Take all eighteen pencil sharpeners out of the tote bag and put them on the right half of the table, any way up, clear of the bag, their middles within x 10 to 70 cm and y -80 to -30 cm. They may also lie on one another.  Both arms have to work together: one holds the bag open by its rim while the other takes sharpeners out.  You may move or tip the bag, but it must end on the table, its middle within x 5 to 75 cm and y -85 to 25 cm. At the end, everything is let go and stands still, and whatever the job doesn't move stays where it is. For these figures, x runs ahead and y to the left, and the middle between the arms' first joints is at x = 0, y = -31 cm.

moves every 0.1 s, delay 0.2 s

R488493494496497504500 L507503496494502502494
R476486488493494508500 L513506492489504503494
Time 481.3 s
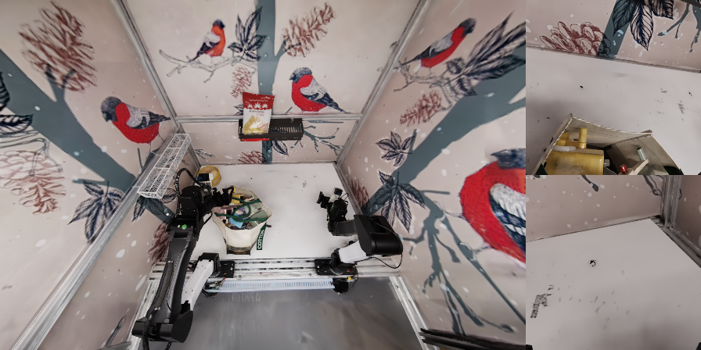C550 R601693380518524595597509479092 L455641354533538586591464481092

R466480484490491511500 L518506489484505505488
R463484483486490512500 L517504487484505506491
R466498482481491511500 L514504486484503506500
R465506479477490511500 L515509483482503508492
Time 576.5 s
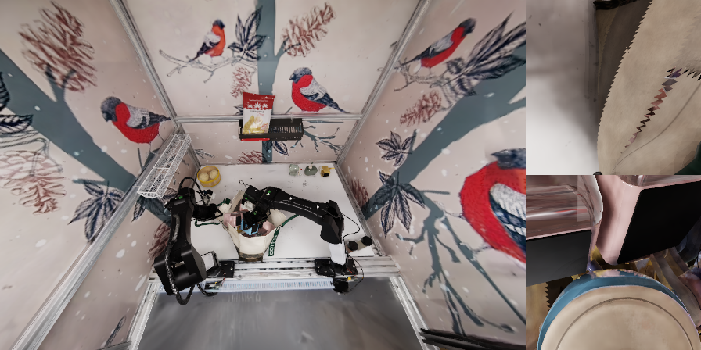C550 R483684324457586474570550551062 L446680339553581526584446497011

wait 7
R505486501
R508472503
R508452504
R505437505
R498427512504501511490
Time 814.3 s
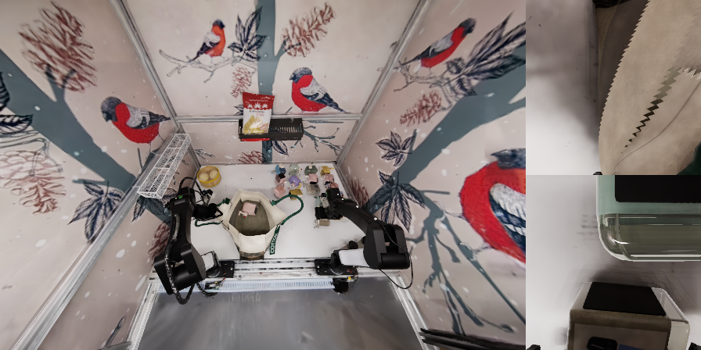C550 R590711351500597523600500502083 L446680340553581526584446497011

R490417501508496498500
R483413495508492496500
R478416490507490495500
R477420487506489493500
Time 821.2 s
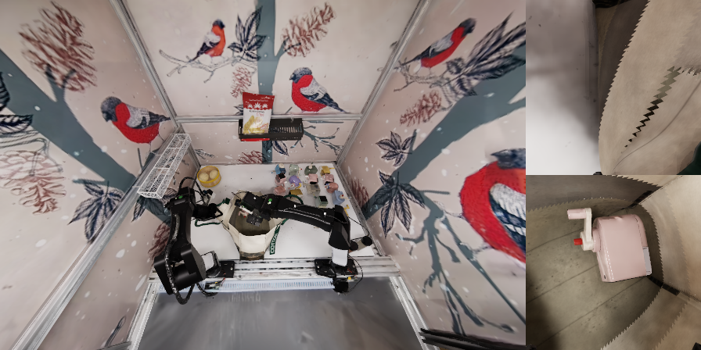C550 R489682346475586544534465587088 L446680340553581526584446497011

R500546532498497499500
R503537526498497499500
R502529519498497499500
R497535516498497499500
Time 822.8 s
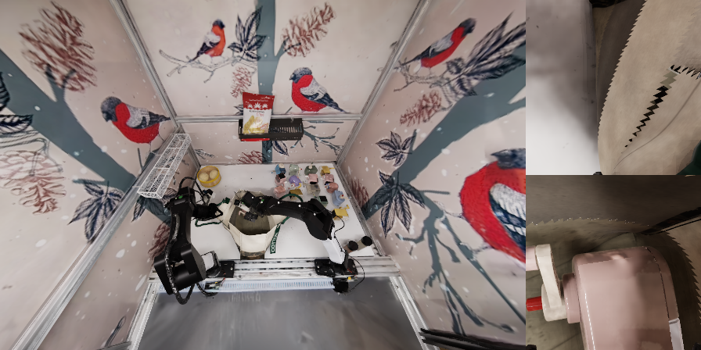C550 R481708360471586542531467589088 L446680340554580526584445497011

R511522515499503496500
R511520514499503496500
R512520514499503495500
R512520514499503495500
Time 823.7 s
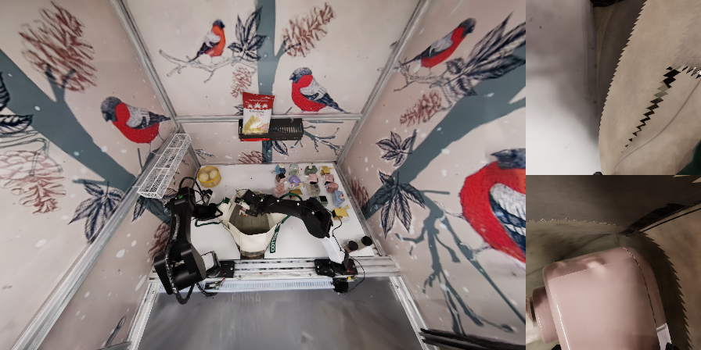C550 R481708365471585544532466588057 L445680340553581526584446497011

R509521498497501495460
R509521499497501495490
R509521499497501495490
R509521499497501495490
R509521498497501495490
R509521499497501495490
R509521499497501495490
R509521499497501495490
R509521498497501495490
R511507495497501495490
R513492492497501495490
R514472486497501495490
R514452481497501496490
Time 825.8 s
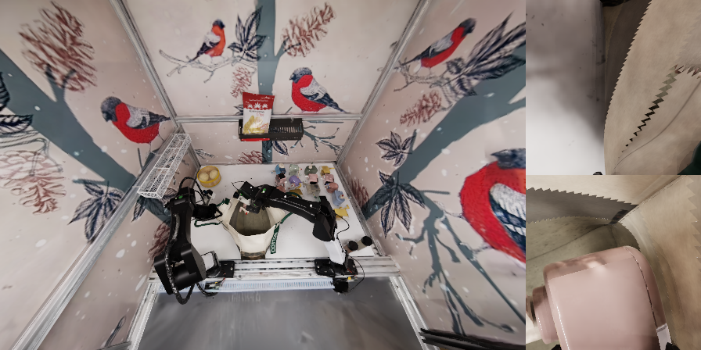C550 R485682357478589541531467589057 L445681339552582525585447496011

R520428478502499506490 L502498501
R523415480504499510490 L502498501
R518431482505498510490 L501498501
R532435482504499511490
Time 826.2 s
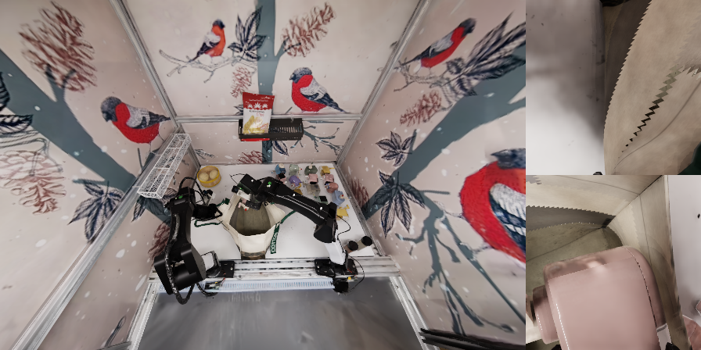C550 R487664354475587542532466588057 L445681339552582525585447496011

R544437482504499511490
R550446483503500510490
R550455484503500509490
R545467485502500508490
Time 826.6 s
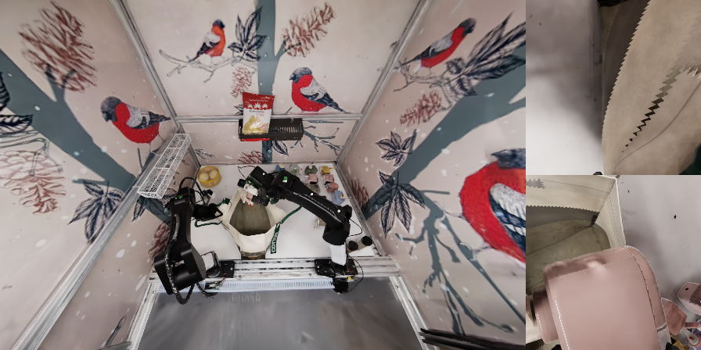C550 R497649351470584545535466587057 L446680339553581526584446497011

R541479484501500506490
R539483485500500506490
R539483485500501506490
R540481485501502507490
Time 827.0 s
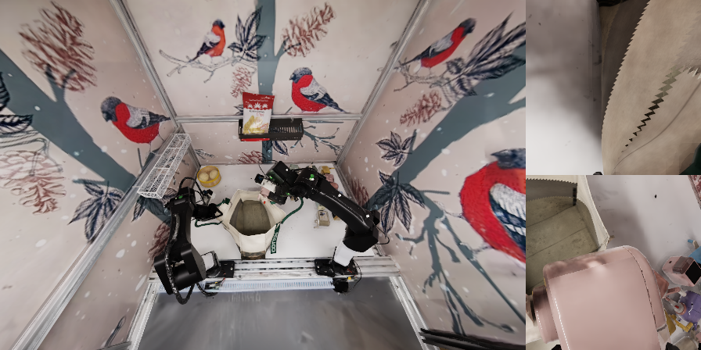C550 R514642349471583547540466585057 L446680339553581526584446497011

R541482484501503507490
R542484483501503506490
R542485484500504506490
R541486485500505505490
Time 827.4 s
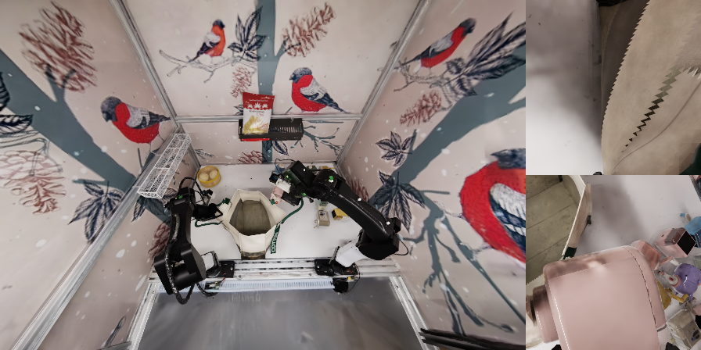C550 R528641347474584548547467582057 L446680339553581526584446497011

R541488485500505505490
R541489484500507505490
R541491484500508505490
R541491484500508505490
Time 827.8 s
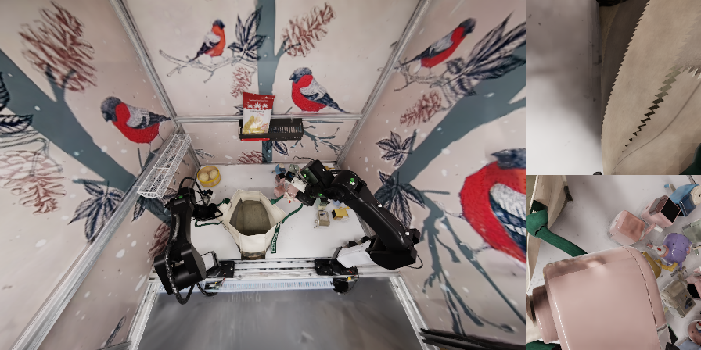C550 R543639346478584550555468577057 L446680339553581526584446497011

R540496484500510505490
R540500484499511505490
R538503484499511505490
R535509486498512505490
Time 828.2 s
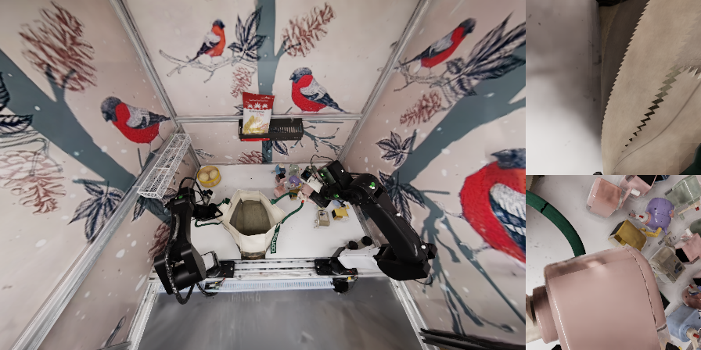C550 R559639344485584552566469569057 L446680339553581526584446497011

R532514487497512505490
R529518487497511505490
R526521489497510505490
R522523490498509506490
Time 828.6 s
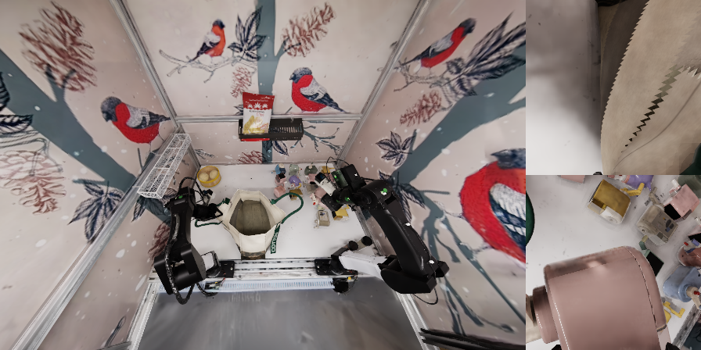C550 R573644342495587549578472557057 L446680339553581526584446497011

R518524493499508506490
R516524496500507506490
R515524499501507507490
R515524500501507507490
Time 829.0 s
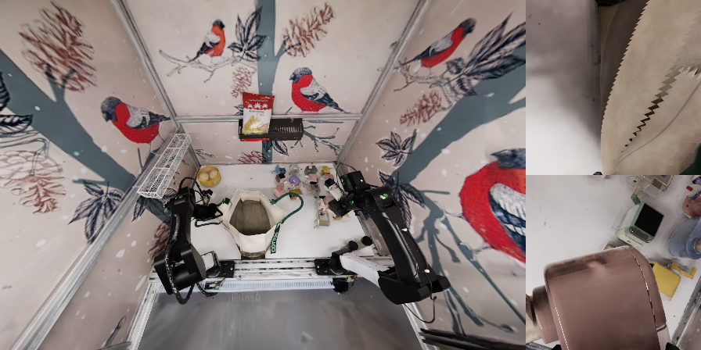C550 R584653338502591541586477546057 L446680339553581526584446497011

R515525501502507507490
R515525502502506507490
R515525502502506507490
R515525503503506507490
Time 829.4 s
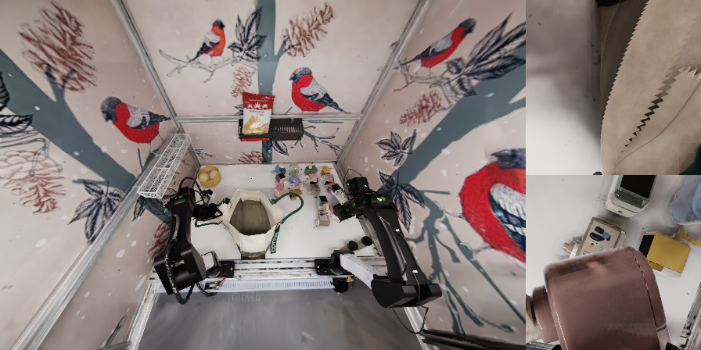C550 R594666335506594532593483531057 L446680339553581526584446497011

R515525504503505506490
R515526505503505506490
R516526506503505506490
R517528507503505507490
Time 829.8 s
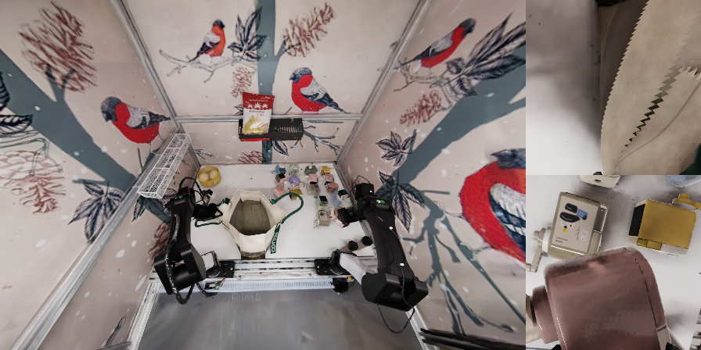C550 R602676334506596526597489519057 L446680339553581526584446497011

R517529507503505507490
R514531508504503506490
R510531509505501505490
R507529510506500504490
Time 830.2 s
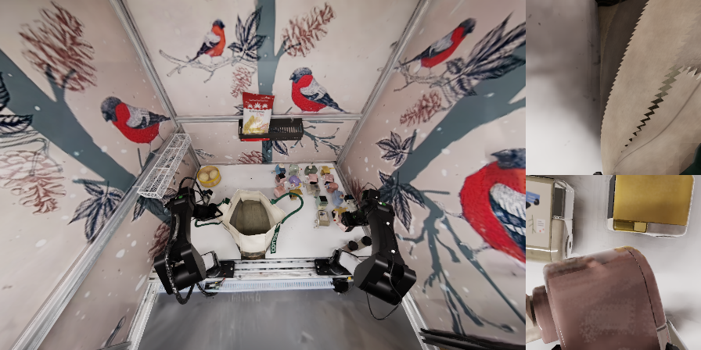C550 R612689331504598519600495505057 L446680339553581526584446497011

R504521511507499503490
R501516513508498502490
R498513513508497501490
R496513511507496502490
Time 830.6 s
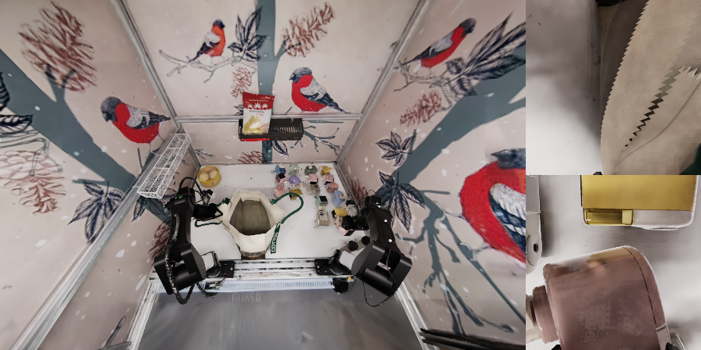C550 R616699331502599517600499499057 L446680339553581526584446497011

R495511510506496502490
R495508510506496502490
R494506510506496502490
R493504509506497502490
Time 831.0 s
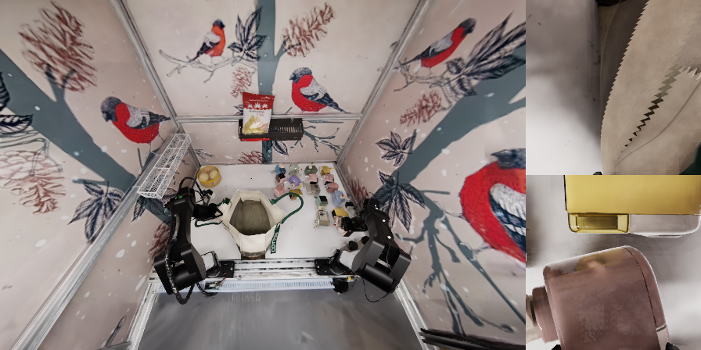C550 R617705331502598518600499499057 L446680339553581526584446497011

R492506507505497502490
R492508505504497502490
R491511504504497503490
R490510502503497503490
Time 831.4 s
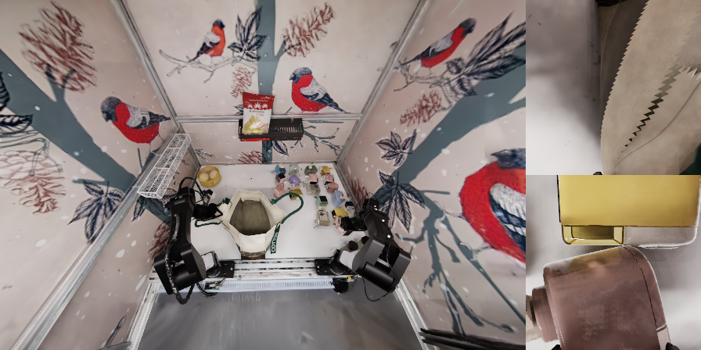C550 R618706333503598520600498499057 L446680339553581526584446497011

R490509502503497503490
R490508501502497503490
R490507501502497503490
R489506501501497504490
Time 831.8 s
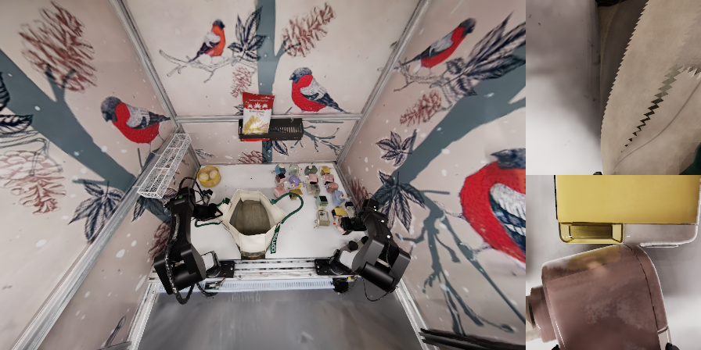C550 R618707333503597522600497499057 L446680339553581526584446497011

R489506500501497504490
R489506500501497504490
R489506500501497504490
R494498500500498502520
R499491500500500500520
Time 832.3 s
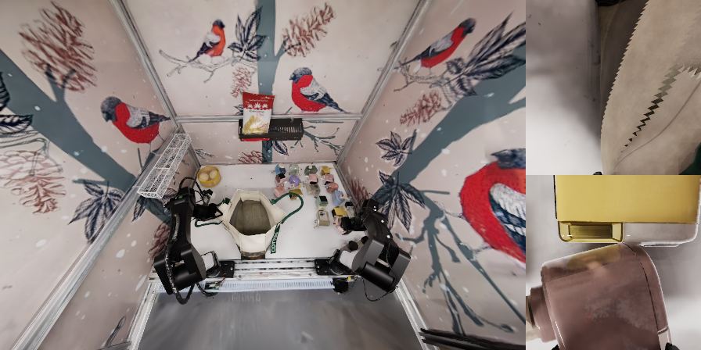C550 R618707334503597522600497499057 L446680339553581526584446497011

R499489500500500500518
R500486503
R497474501
R494463498
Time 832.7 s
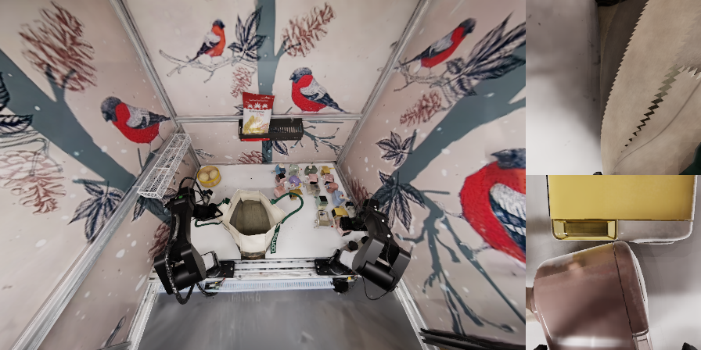C550 R619706334504598521600496498076 L446680339553581526584446497011

R482446496503499501500
R469435494505499502500
R449438492505497505500
R435446490505496509500
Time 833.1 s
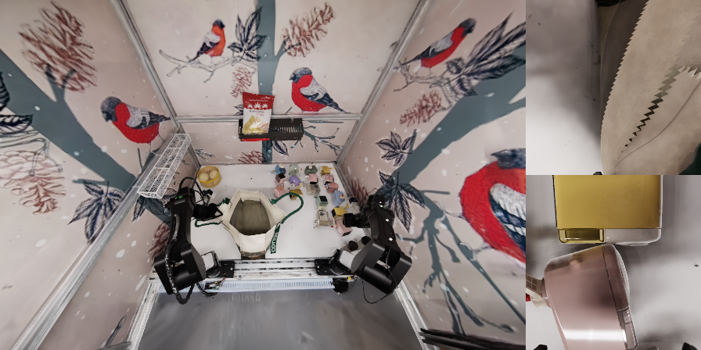C550 R619695335506597524600494497076 L446680339553581526584446497011

R428454488503495512500
R429456488503495514500
R430454489503494515500
R431453489503493516500
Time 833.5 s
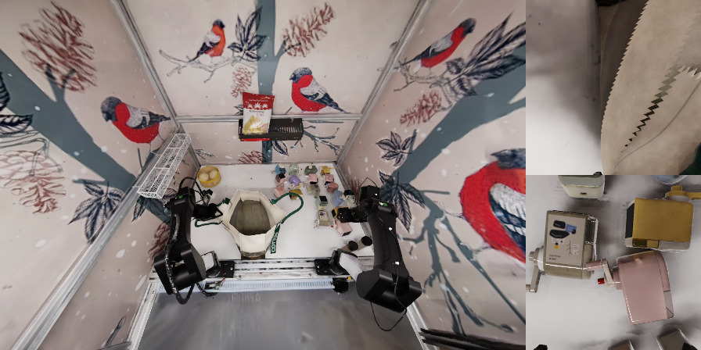C550 R602677335501595531600497506076 L446680339553581526584446497011

R431453489502493517500
R433454489500492518500
R434458489497492518500
R436462489495493517500
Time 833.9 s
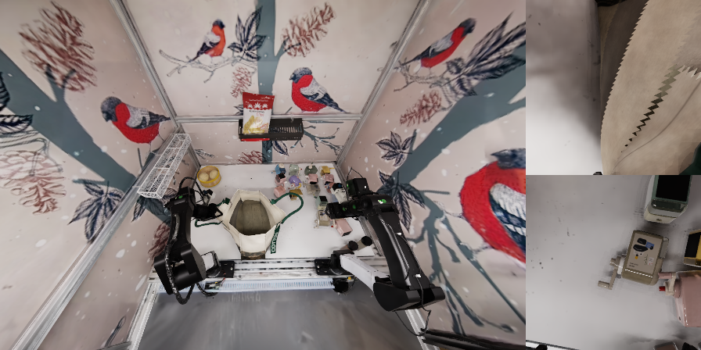C550 R581661335486592535598508519076 L446680339553581526584446497011

R441470488494494515500
R448477488493496514500
R453480488493497513500
R453483489492497512500
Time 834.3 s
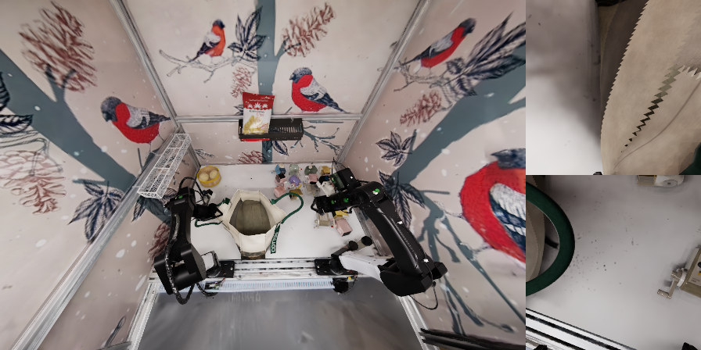C550 R562651335471591529594521528076 L446680339553581526584446497011

R451485489492497511500
R451487489491497510500
R451489489491498510500
R451490490491499510500
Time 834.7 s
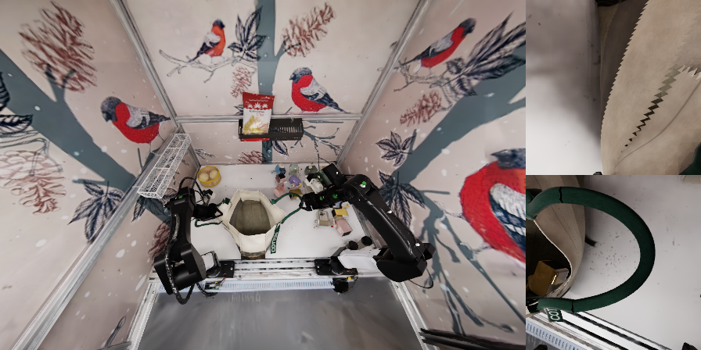C550 R547648334464591521591530529076 L446680339553581526584446497011

R451491490491500509500
R449490491492501509500
R448490492492502509500
R448490492491503509500
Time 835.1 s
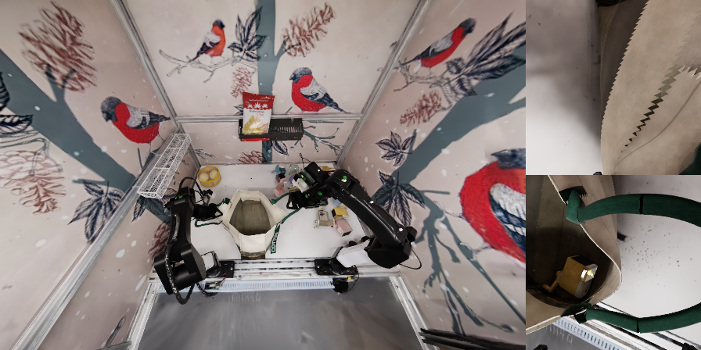C550 R535648333461591513590535527076 L446680339553581526584446497011

R449491492491504508500
R449491491490505508500
R449492490490505507500
R450495489490506506500
